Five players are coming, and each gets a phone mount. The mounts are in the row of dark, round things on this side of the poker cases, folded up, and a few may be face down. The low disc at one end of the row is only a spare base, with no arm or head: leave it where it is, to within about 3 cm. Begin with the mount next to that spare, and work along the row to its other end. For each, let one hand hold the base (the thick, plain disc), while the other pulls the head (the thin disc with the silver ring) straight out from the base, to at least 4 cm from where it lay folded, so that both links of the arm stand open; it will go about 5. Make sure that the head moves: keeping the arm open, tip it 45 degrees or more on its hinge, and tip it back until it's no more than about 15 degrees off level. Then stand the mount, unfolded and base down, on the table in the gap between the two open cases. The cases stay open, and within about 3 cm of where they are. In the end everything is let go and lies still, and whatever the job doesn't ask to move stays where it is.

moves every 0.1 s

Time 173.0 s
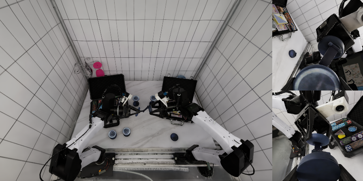C550 R521646331405532500510529595057 L506652332598519497515412456061

R506517487488487478490 L499527483495515524490
R507519483489491484490 L499525481495511518490
R507518483490493489490 L498523481494507513490
R507517482492498497490 L500518483494503505490
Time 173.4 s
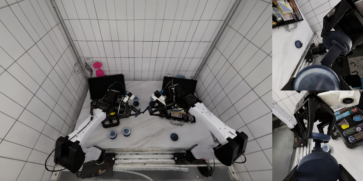C550 R522649330410543492507533594057 L505655331594531489523414455061

R506513485495502504490 L502511489495499498490
R506514485497506511490 L503507491494494490490
R506510485498510517490 L504500494494490484490
R503506489500513521490 L505495499494488480490
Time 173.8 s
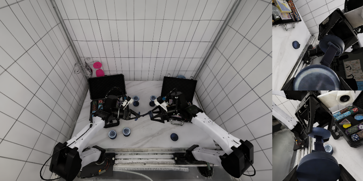C550 R524656325406534497509534593057 L505659327597521493517410460061

R500502494501514524490 L506491503494486478490
R498498499503515525490 L505488507495485476490
R496494500504516526490 L504483508496483475490
R495489502506515524490 L504479509498484476490
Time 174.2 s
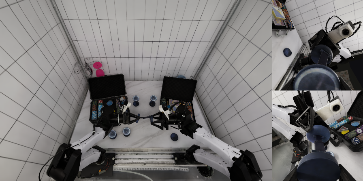C550 R524662322402514511515538591057 L506662326600502505503405468061

R496487504506514522490 L504477509499485478490
R497484505506510516536 L503478509501489484490
R499485505505507510536 L502482508501492489490
R507489503503504506530 L502486506501495494490
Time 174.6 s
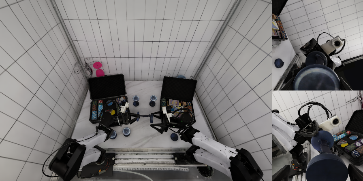C550 R523656321402496517515533593091 L506659328598489515494405468061

R513502504499504501500 L503490502501498496490
R513512504496504498500 L504493501
R512517503494503496500 L504495501
R509520503493502495500 L504496500
